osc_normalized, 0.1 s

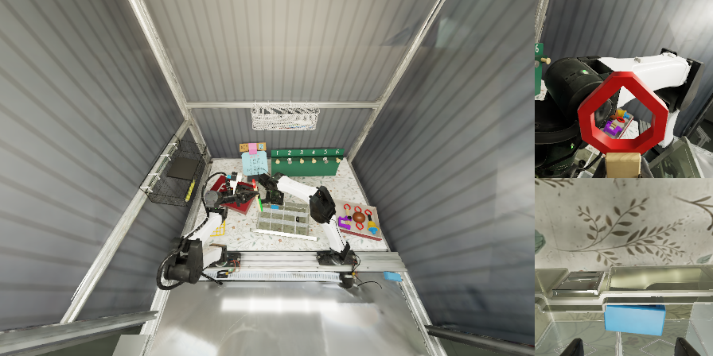R 293 15 67, 0 1 -100, -17 -99 -1, 57. L 229 110 308, 11 -99 13, -91 -5 41, 18. Camera -147 49 897, 61 1 -79, -1 -100 -2

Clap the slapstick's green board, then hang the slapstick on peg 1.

[-0.011, -0.005, 0.060, 0.050, -0.009, 0.009, -0.22, 0.000, 0.000, 0.000, 0.000, 0.000, 0.000, 1.00]
